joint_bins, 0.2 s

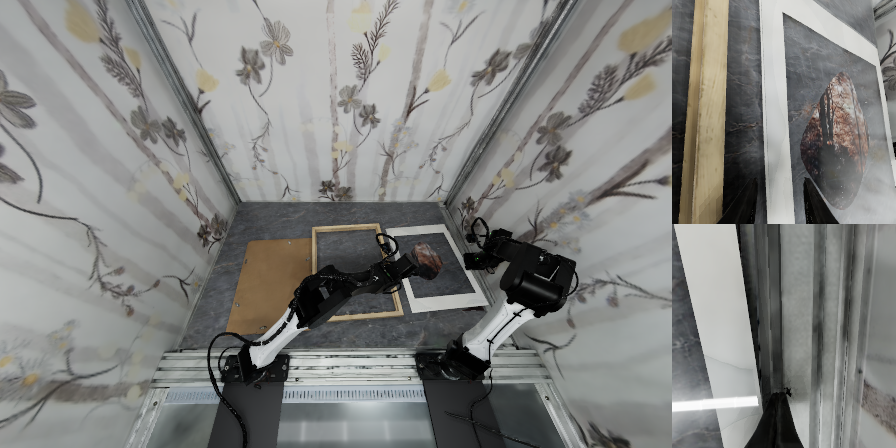R joints -34 116 73 -29 -5 -33, 365 -531 3, 28 -9 -95, -1 -100 9, 0. L joints -61 139 101 -6 -17 -69, 342 -216 31, 59 -46 -66, 2 -81 59, 34. Camera -55 61 802, 63 -1 -77, -1 -100 1

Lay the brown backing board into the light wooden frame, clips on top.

128 128 131 125 128 127 0 128 128 129 128 128 129 94
